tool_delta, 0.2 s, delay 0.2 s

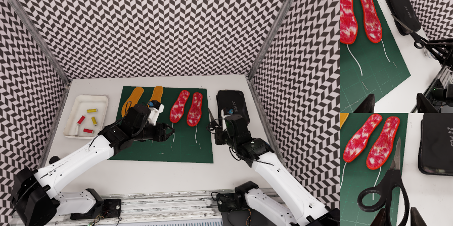R 224 726 375, -12 73 67, 99 6 10, 29. L -5 669 346, 71 60 37, 71 -57 -43, 52. Camera 877, 1 84 54, 100 -1 0

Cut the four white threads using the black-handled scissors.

R543531559482540508471 L483427465523496498501
